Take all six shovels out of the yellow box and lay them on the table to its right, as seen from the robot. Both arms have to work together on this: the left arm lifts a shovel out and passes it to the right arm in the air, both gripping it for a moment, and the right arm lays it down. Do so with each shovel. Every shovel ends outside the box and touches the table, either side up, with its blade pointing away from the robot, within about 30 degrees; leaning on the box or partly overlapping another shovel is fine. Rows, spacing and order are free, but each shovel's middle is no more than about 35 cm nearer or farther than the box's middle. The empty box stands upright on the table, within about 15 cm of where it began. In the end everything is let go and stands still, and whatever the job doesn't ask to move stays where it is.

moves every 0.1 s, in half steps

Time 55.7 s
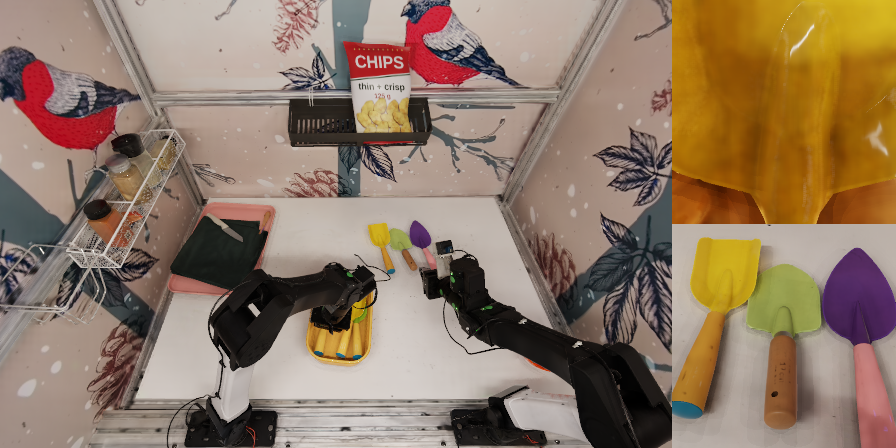C549 R560684371483547587598503517045 L489716343473596510596528493019

R434470389496504500500 L504456502
R440482389494506498500 L508412503500494498490
R446492390492510493500 L513374507502490494490
R446502391493512491500 L520370506503486490490
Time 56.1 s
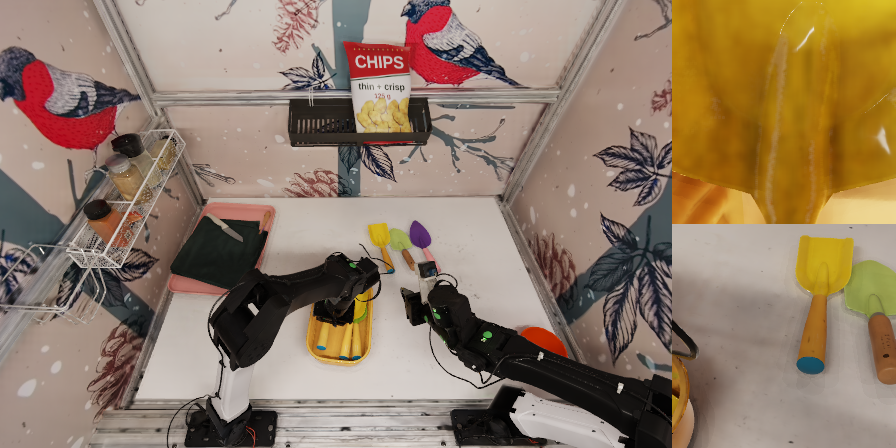C549 R543679351476546585597504525045 L492707344474596508596527494019

R444500397497514492500 L518380499503482488490
R441488405502518496500 L534408497503472484490
R439484409504518498500 L550430496502462480490
R439484411506518498500 L572442500502454474490
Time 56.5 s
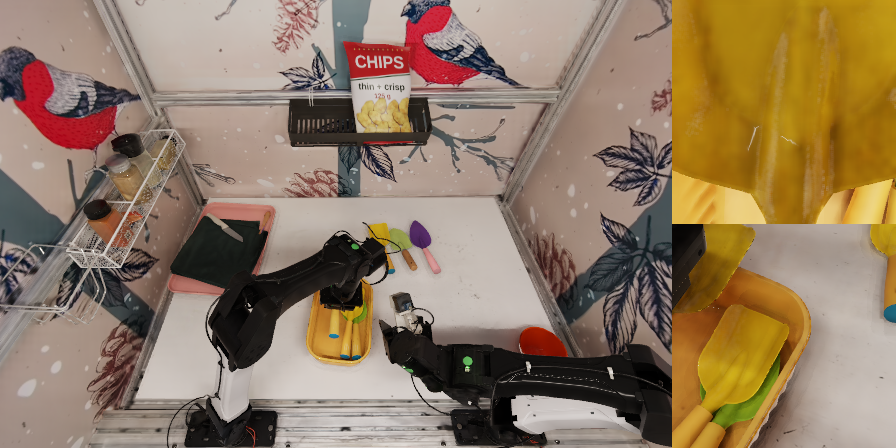C549 R528679331473548583595502530045 L499694347483598508598517508019

R442482415508518501500 L584456501500448472490
R459484437508520501500 L575468496498454476490
R473486456508518501500 L561472493500462480490
R497490486508518499500 L535476493499474488490
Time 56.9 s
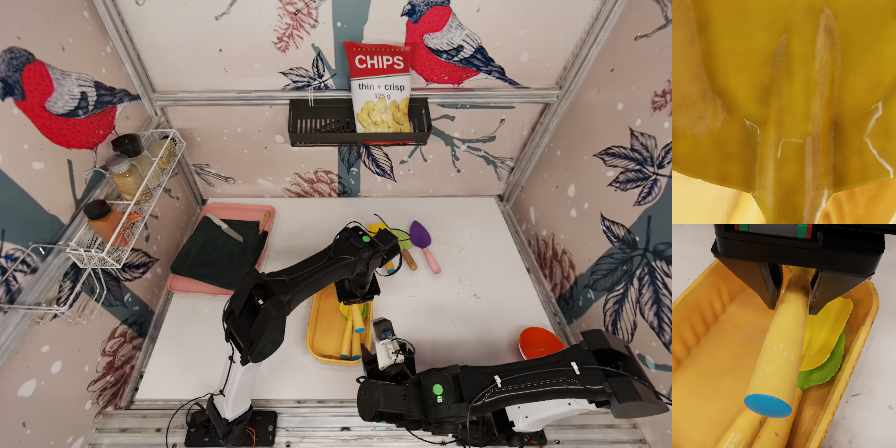C549 R518677319474548584596503528045 L509692348492600505596506526019

R508492501508514499500 L519478493501484492490
R511494509508510497500 L508482495500492496490
R507492511506508496500 L504484494
R503494508506506494500 L504484496
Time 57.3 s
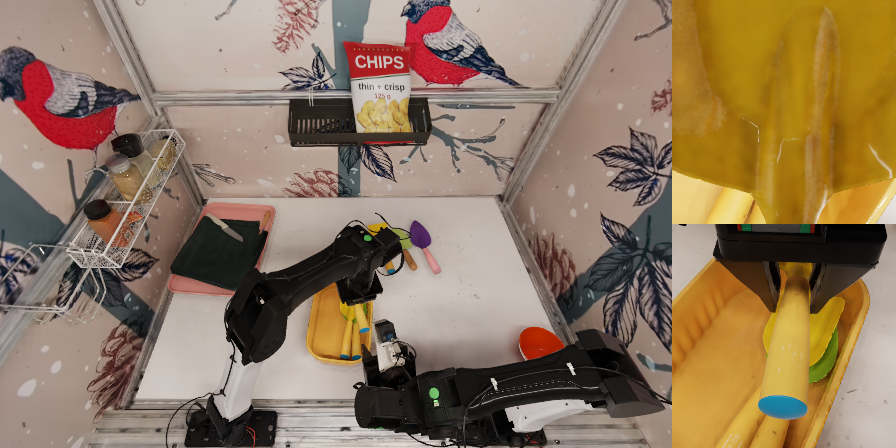C549 R519677318477547585597504524045 L511691348494600503595505532019

R503494508506504494500 L504484496
R502494506506504494500 L504484498
R502496504 L504488498
R500496504 L502490498
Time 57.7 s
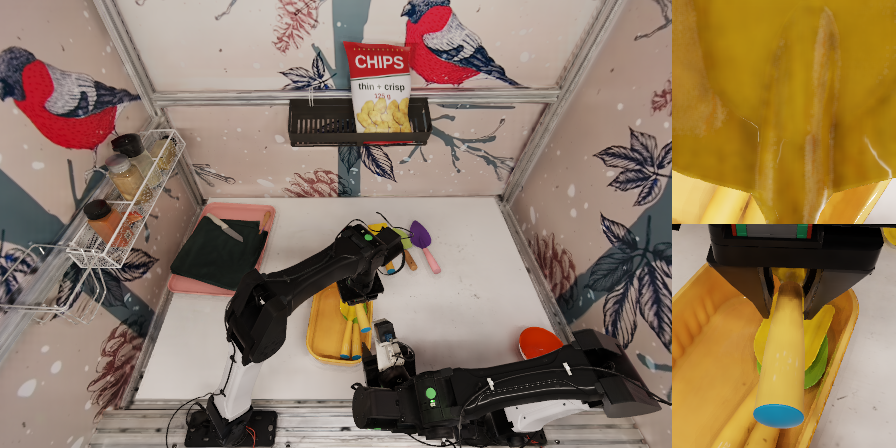C549 R519676319480545587598501522045 L511690347494600504595504532019

L500492500
L500494500
L500494502
L500496502
L500496502
L500496502
L500496502
L500496502
L500496502
L500496502
L500496502
L500496502
hold
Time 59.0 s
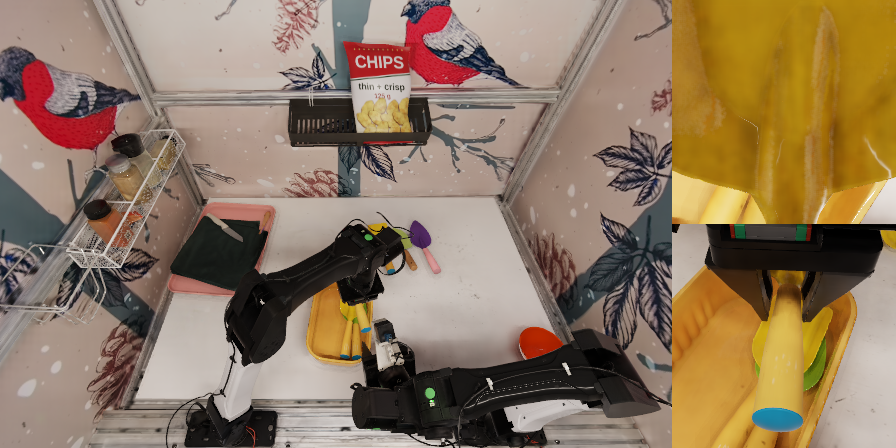C549 R519676319480544587598501522045 L511689347494600504595504532019

hold
hold
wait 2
R493512515498504500500
R486522531498508500500
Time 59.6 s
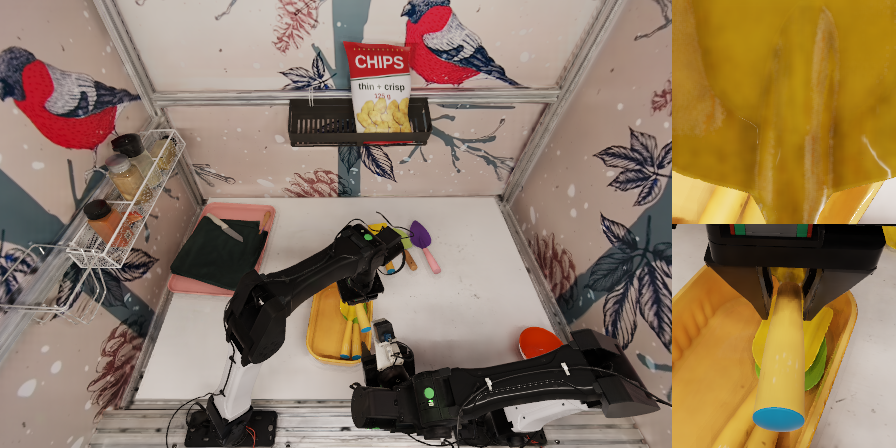C549 R519677320481544588598500521045 L511689347495600504595504532019

R478534554498510502500
R473540566498510504500
R473536562498504504500
R476538552
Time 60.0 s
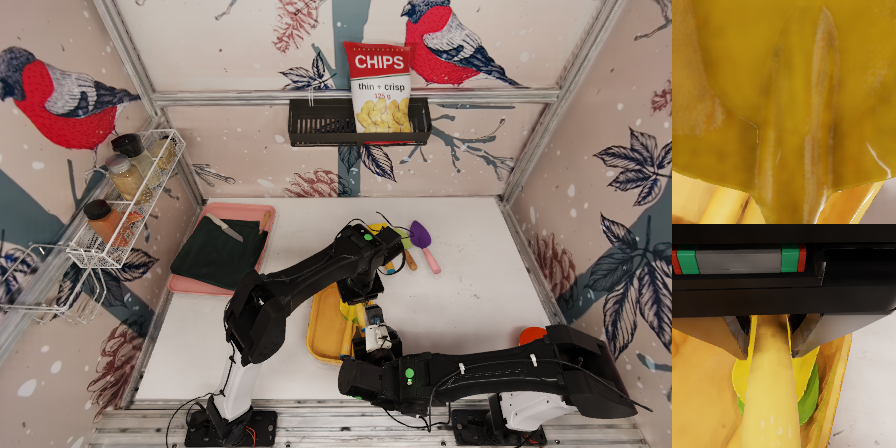C549 R516681330488544589599500513045 L511689347495600504595504532019

R481532535498494502500
R486528525498494502500
R489520511498494502500
R494516504498494502500
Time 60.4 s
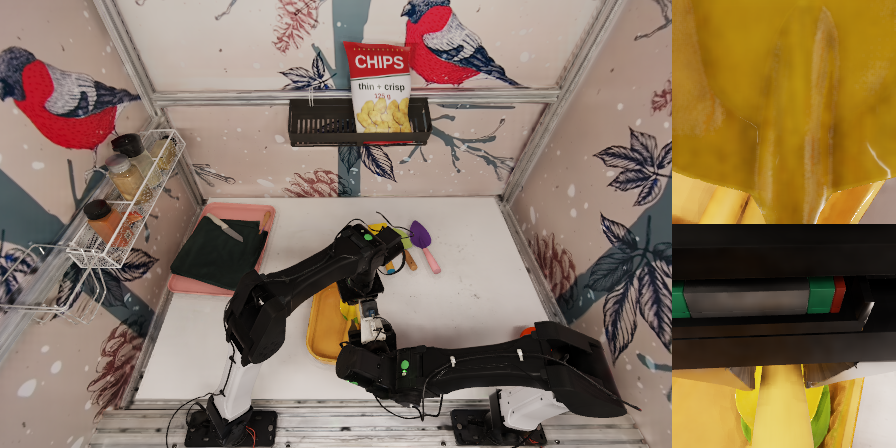C549 R514683335487543589599501514045 L511689347495600504595504532019

R498516498496494500500
R502518498
R504518498
R506516498
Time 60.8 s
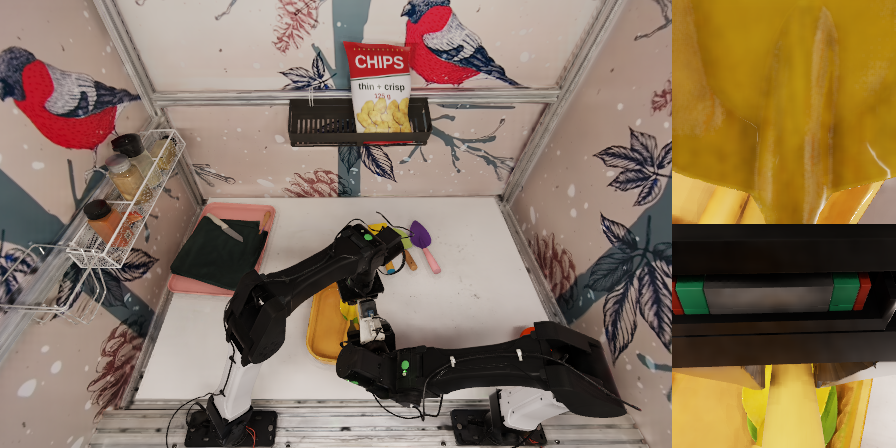C549 R513684335486544589599501515045 L511689347495600504595504532019

R506514498
R502506500
hold
hold
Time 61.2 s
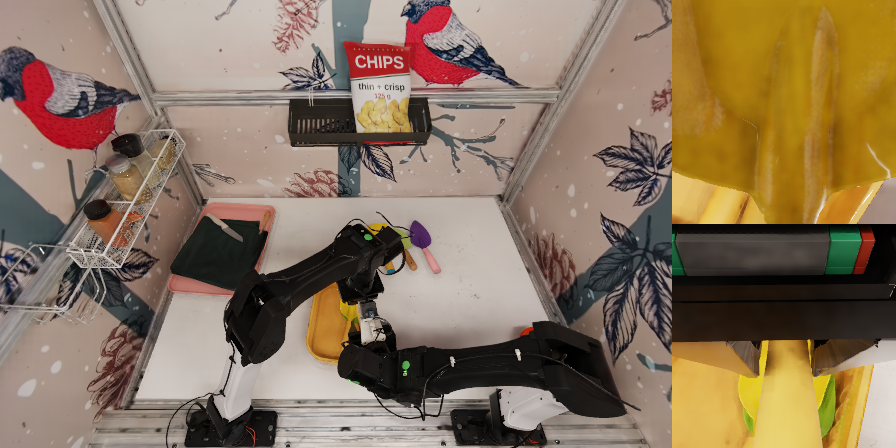C549 R514686335485545588599501516045 L511689347495600504595504532019

hold
hold
hold
R502498500500502500460
R502498500500502500460
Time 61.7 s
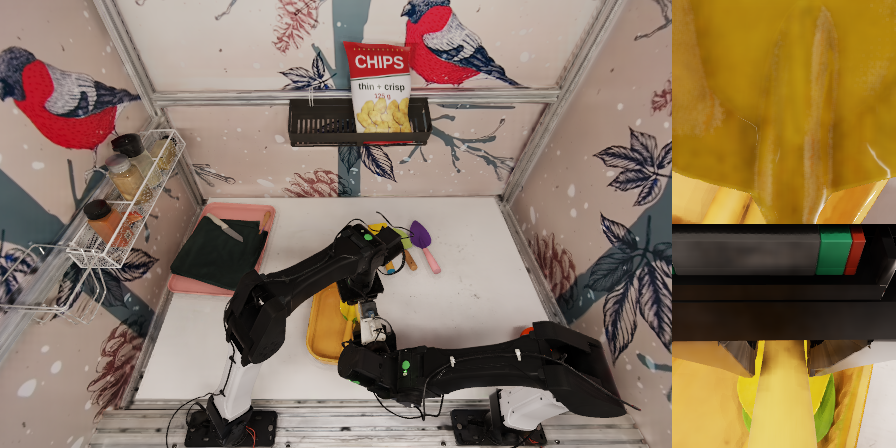C549 R514686335485545588599500516024 L511689347494600504595504532019

R500498500500502500476
R500498500500500502477
R500498500500500502477
R500498500500500502477
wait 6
L500500498500498500515
L500500498500498500515
L500500498500498500513
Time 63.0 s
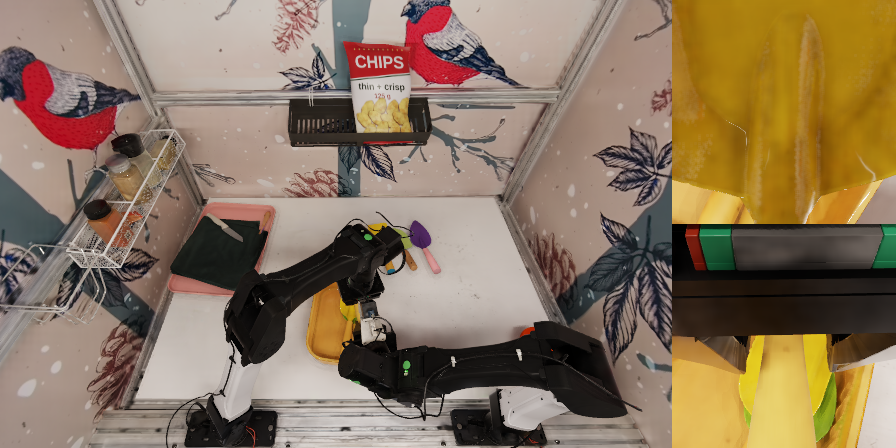C549 R514686335485546588599501517024 L512689347495600505594503533032

hold
L498500496
L498500496
L496478500502502502500
L496456504504502502500
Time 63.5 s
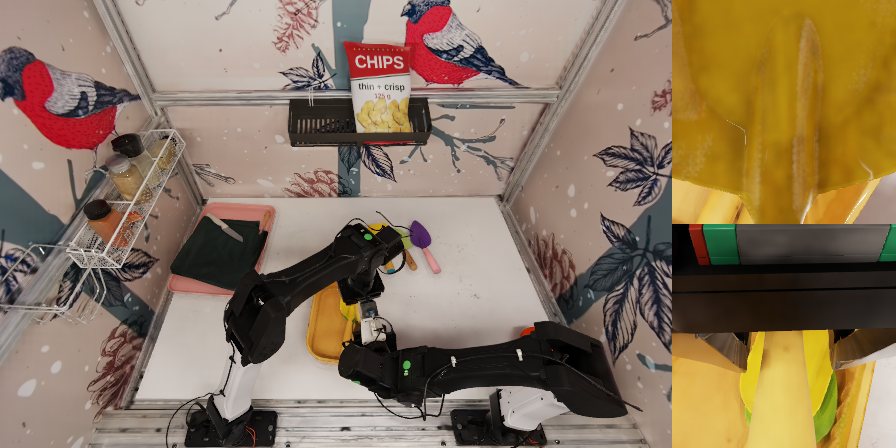C549 R514686335485546588599501517024 L512688348496600505594502533032

R522500500 L487434507508502503500
R546502498 L477426506508502507500
R586504509 L454452496505504510500
R611504521 L439474487503508512500
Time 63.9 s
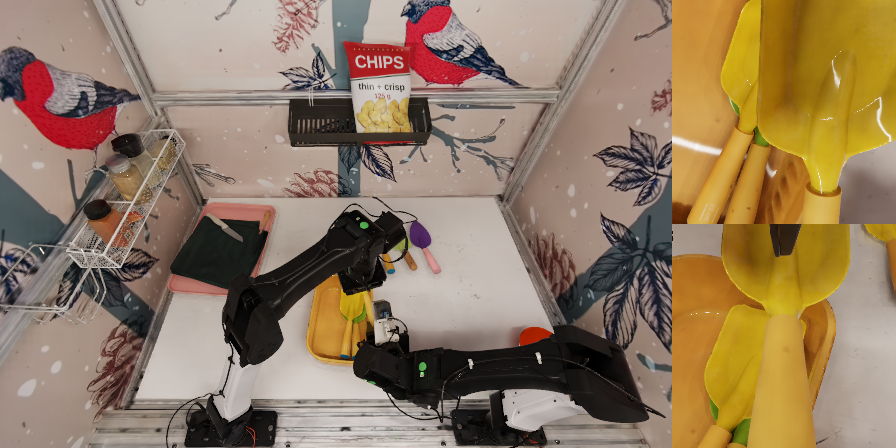C549 R524687335486545588599502515024 L512677349499599511594498533032

R614508551500502498490 L445500466503522512500
R605510574 L458514453505534510500
R589514591498494496490 L475524440509550509500
R579514592498486496490 L489526433516560505500
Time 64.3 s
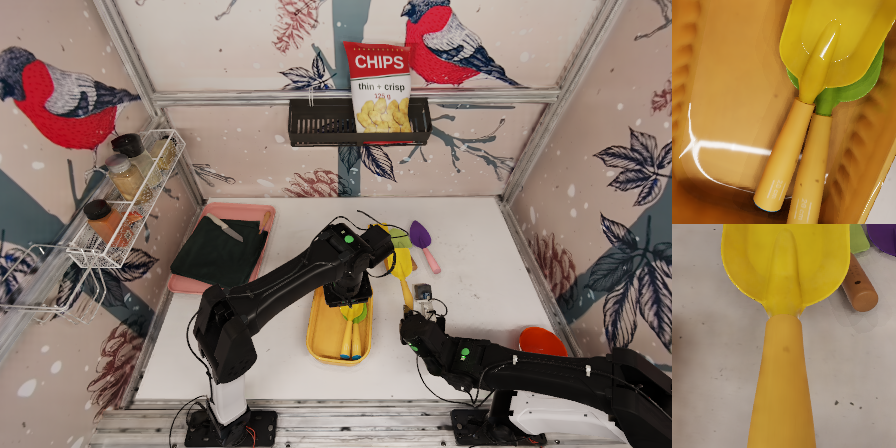C549 R548690348496547588600502504024 L503677339496599512598502518032

R567508591498480498490 L497526432518566501500
R559504593500476500490 L499524438520564500500
R555500597502474500490 L501520458518554499500
R555502599502472500490 L506518472516544501500
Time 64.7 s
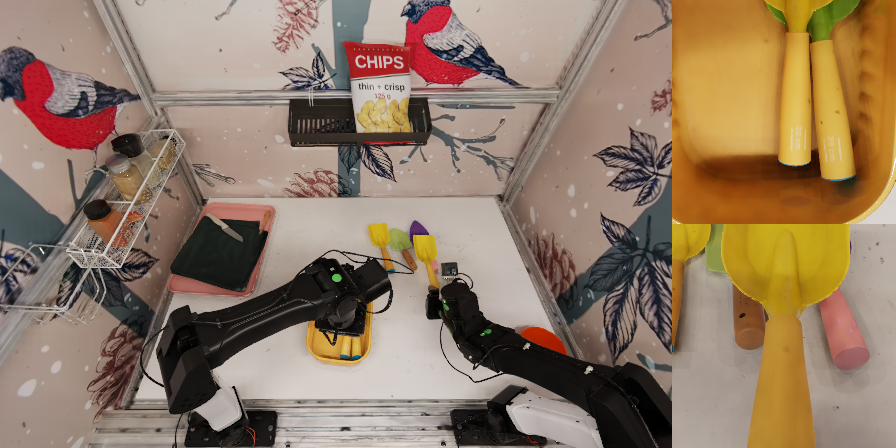C549 R568693363500551586600501499024 L501680326502598519599500488032

R554506603502472500490 L508514495512528503500
R552494610508472503490 L506514504508516503500
R547494618514472505490 L503512510506508504500
R549504620518472503490 L499512508504506504500
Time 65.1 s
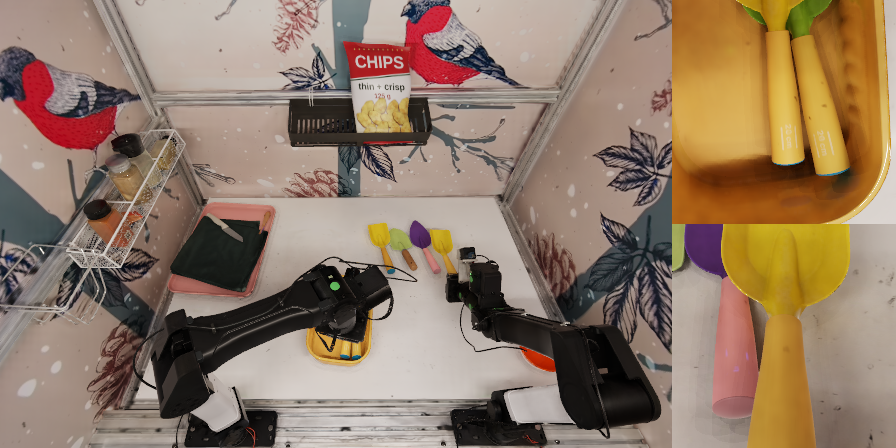C549 R584700378500556583600502499024 L502680325504598521598500481032

R542524606518474503490 L497512508504504504500
R535534595518474501490 L498512506504504504500
R512530573520476502490 L498510506
R497524558520478500490 L500506504
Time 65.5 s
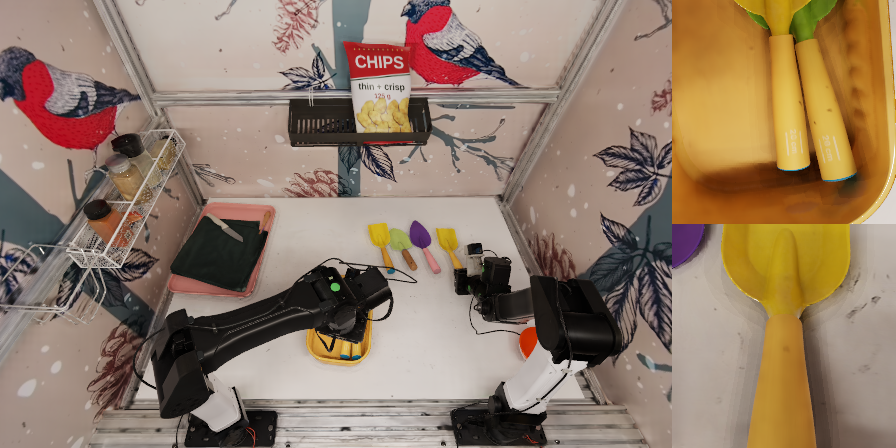C549 R594711388496556583600503502024 L502681326503597523598501479032

R485510543520482500490 L500504502
R482514529514484499490 L500504500
R484508521510488501490 L500506500
R485506515506488500490 L500504500
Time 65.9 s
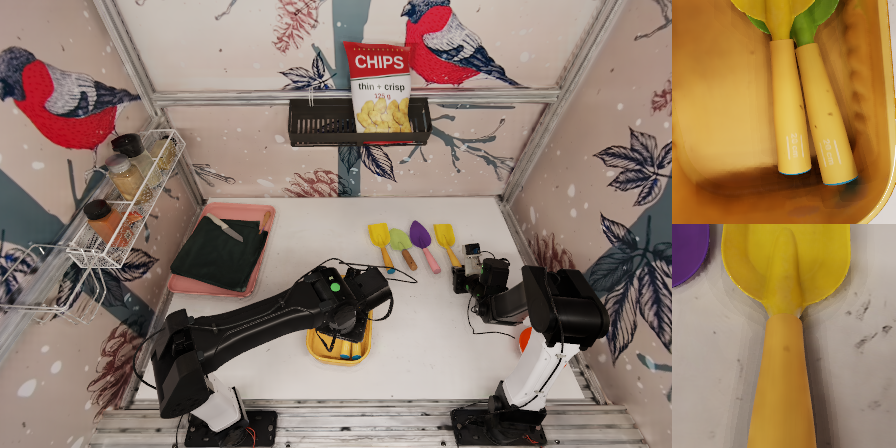C549 R593713391494551586600503505024 L502681326503597524598502479032

R485504511504490500490 L500504498
R487504511502490500490
R487504511502490500490
R485504511502490500490
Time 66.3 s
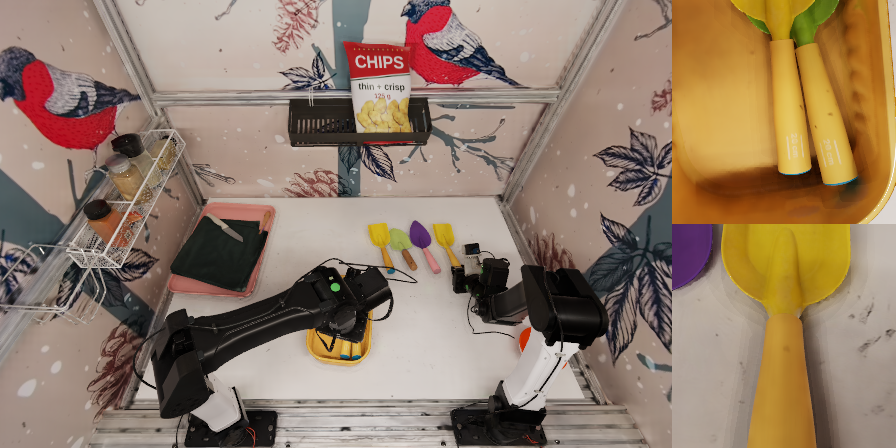C549 R593713391493550586600502507024 L502681326503597524598502479032

R487504509502492502490
R490502503502494502490
R494502502
R496502500
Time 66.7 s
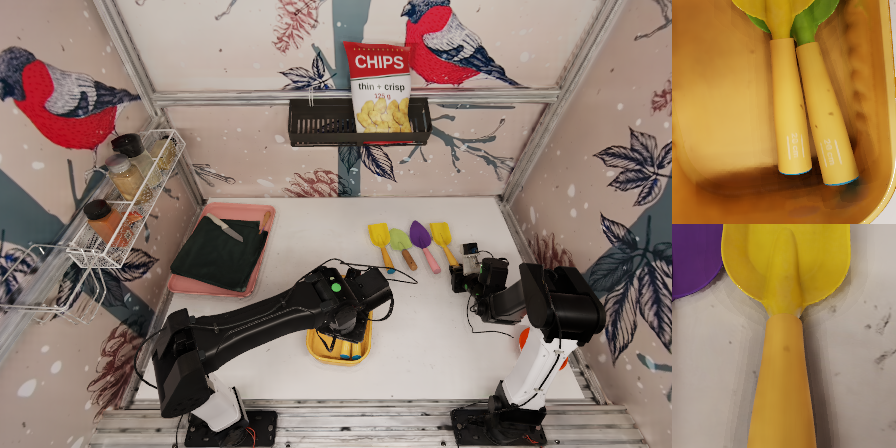C549 R592713392490549587599503510024 L502681326503597523598502479032

hold
hold
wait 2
R500500500498500500522 L501516512494498502500
R502500500498500500522 L504532522490494501500
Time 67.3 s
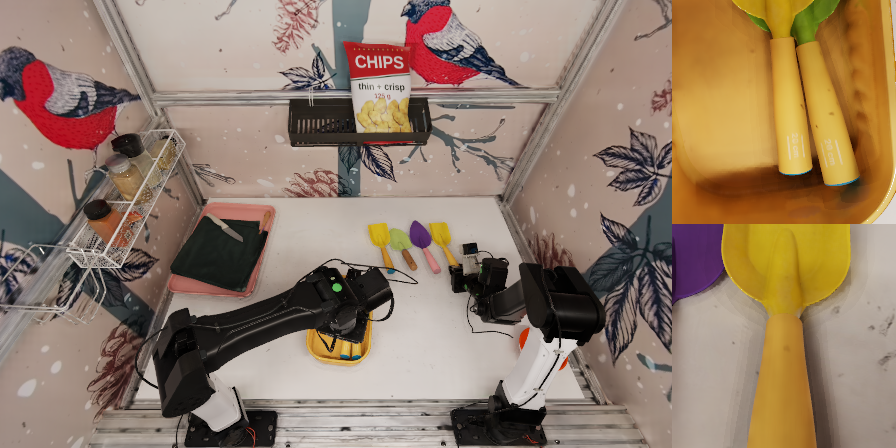C549 R591713392490549587599503510035 L502683326502597522598503479032

R500500500498500500520 L511564545482490503500
R500502498 L517582564478486502500
R503480490 L521598568476488500500
R503452486 L527598564478490496500
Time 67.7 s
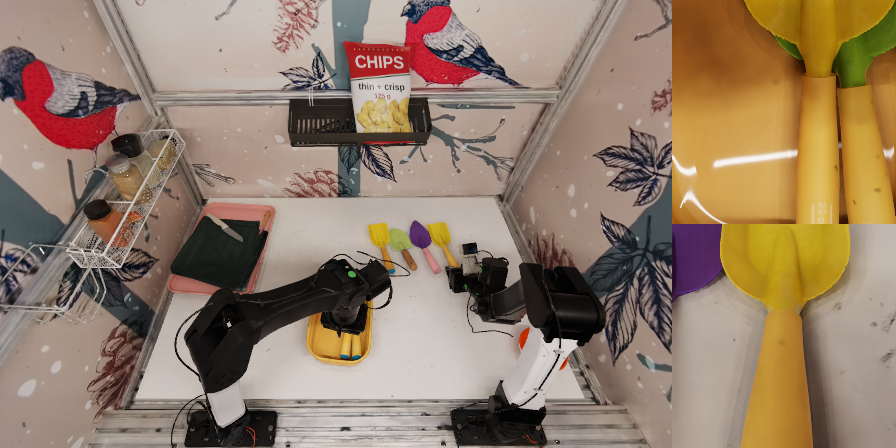C549 R591713392489550586599504510045 L502699335492599510599509487032

R500402474 L532584547489496489500
R499364466 L532576533497498486500
R469384435500500500500 L527562520501502486500
R439426411494498500500 L517560513501502490500
